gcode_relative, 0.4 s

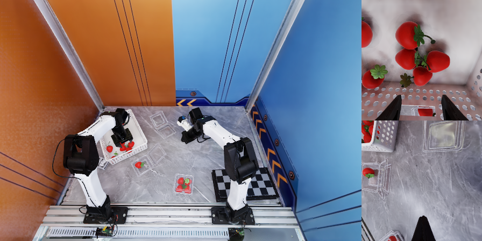R 365 -69 130, 12 54 -83, 62 -69 -36, 0. L 362 277 90, 0 1 -100, 56 -83 -1, 54. Camera -132 -66 892, 65 1 -76, 1 -100 -1

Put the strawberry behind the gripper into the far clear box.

T1 G91 G1 X0.0 Y0.0 Z0.0 A0.0 B0.0 C0.0 S0.6
T2 G91 G1 X19.1 Y16.1 Z-0.1 A1.1 B1.9 C-15.5 S54.3
